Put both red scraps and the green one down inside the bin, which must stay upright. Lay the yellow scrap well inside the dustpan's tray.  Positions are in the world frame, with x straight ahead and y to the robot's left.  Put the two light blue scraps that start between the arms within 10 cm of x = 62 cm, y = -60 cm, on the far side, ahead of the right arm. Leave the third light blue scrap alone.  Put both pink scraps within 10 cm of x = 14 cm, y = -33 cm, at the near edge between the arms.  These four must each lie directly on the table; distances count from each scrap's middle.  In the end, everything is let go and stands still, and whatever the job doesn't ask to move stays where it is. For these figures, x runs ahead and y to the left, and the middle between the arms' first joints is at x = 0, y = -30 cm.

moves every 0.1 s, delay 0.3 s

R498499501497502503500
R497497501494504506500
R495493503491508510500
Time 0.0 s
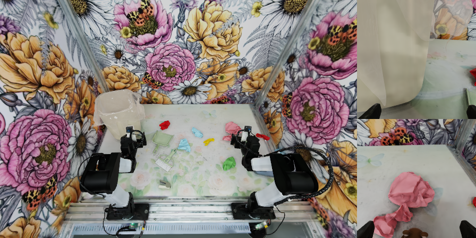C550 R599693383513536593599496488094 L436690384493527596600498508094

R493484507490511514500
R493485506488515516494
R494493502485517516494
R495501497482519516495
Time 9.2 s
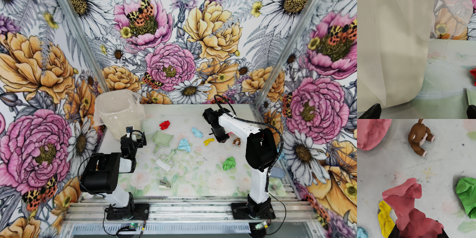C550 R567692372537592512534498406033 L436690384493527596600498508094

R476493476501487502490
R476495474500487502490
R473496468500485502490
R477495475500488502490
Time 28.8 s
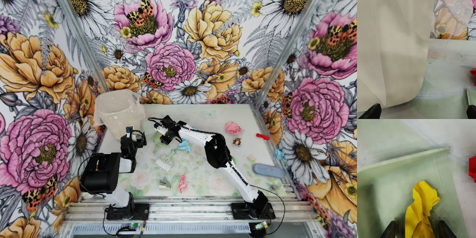C550 R478715388459587526553500585046 L436690384493527596600498508094

hold
R503501499
R502501499
R502501499
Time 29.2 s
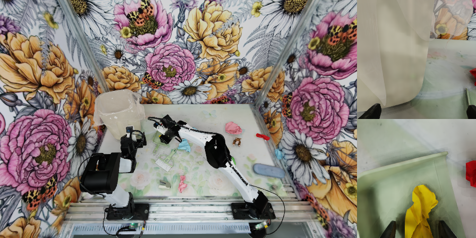C550 R477714389458586527553499585046 L436690384493527596600498508094

R502501499
hold
hold
hold
R501492500
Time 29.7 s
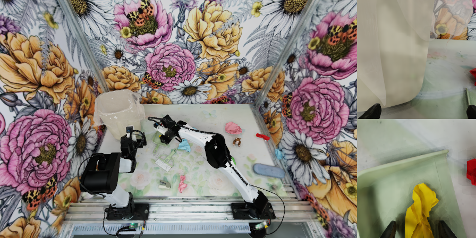C550 R478715388458587527553500585046 L436690384493527596600498508094

R501485500
R502469499
R503454500
R521450493501499501511
R539450486501499501511
R550459482501498501518
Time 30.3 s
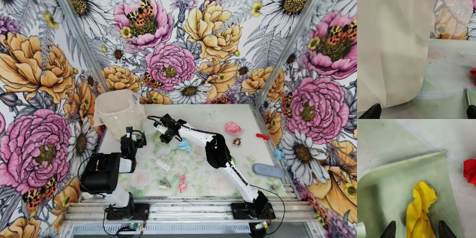C550 R478710388459587526553500585046 L436690384493527596600498508094

R546455492506499506513
R538460498508498508507
R523471500507498507500
R521480497507497506513
